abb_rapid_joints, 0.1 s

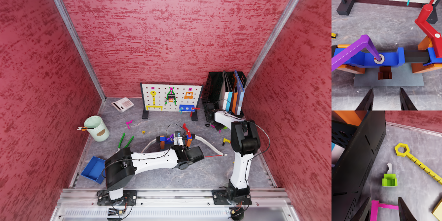R joints 9 120 84 -42 42 76, 438 -354 56, 25 -65 -72, -94 -33 -3, 38. L joints -71 103 76 -48 -44 -70, 233 -13 126, 72 5 -70, 9 -100 1, 40. Camera -111 64 879, 63 -2 -77, -1 -100 2
T_ROB_R: MoveAbsJ [8.8,120.0,83.8,-42.4,42.4,76.0], vmax, fine, tool0;
T_ROB_R: g_MoveTo 38.0;
T_ROB_L: MoveAbsJ [-70.6,103.4,76.4,-47.9,-43.6,-70.1], vmax, fine, tool0;
T_ROB_L: g_MoveTo 39.5;

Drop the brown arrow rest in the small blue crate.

T_ROB_R: MoveAbsJ [8.7,119.8,82.4,-42.5,43.7,76.2], vmax, fine, tool0;
T_ROB_R: g_MoveTo 38.7;
T_ROB_L: g_MoveTo 39.6;
